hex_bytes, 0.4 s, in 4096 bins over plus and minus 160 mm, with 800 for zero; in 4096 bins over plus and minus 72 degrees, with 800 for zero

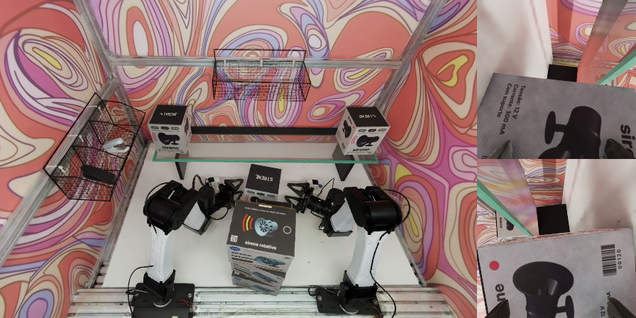R 210 795 519, -83 8 55, 0 99 -13, 73. L 11 797 544, 74 12 67, 3 -99 14, 69. Camera 881, 0 75 66, 100 0 0

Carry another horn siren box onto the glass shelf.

7FB80580780180180E374800800800800800800412
